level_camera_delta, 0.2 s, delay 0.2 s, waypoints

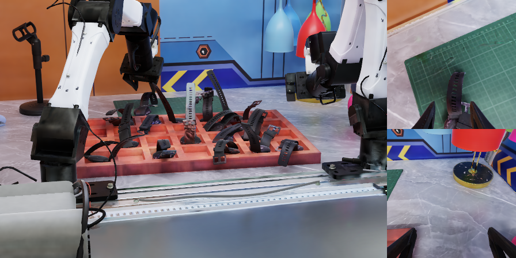R 289 389 1545, -5 40 92, 100 -4 7, 96. L -128 403 1638, 4 82 57, 98 8 -19, 47. Camera 471, 0 30 95, 100 0 0

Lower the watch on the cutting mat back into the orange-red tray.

R500500500500500500500 L500520501501500500499
